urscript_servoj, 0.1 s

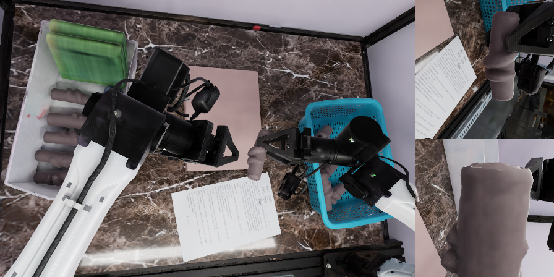R joints 36 104 68 12 -47 -103, 347 -32 202, 13 95 -28, 13 26 96, 32. L joints -27 115 115 -72 54 -20, 324 83 247, -23 -80 -56, -14 -54 83, 79. Camera 289 202 702, 13 -22 -97, -2 -98 22
servoj([0.6220, 1.8135, 1.1794, 0.2161, -0.8173, -1.8031]) # right
rq_move(171) # right
servoj([-0.4783, 2.0123, 2.0143, -1.2627, 0.9416, -0.3499]) # left
rq_move(45) # left

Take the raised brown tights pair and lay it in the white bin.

servoj([0.6415, 1.8349, 1.2412, 0.3026, -0.8561, -1.7610]) # right
rq_move(255) # right
servoj([-0.5073, 1.9682, 1.9876, -1.1919, 0.9728, -0.4207]) # left
rq_move(44) # left
